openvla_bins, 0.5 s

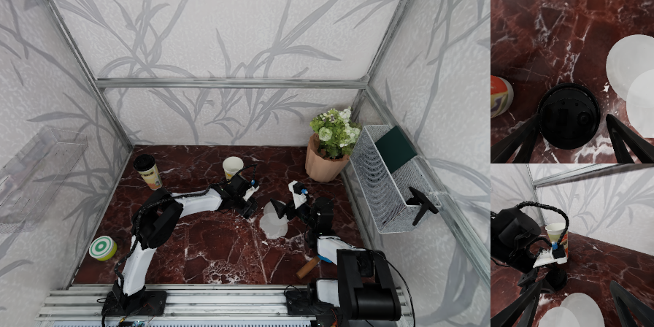R 142 118 852, -61 -49 62, 79 -45 41, 94. L 7 182 984, 40 27 88, 69 54 -48, 88. Camera 894, 0 -64 -77

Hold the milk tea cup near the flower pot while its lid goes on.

128 128 128 128 128 128 255 129 127 127 129 129 128 235
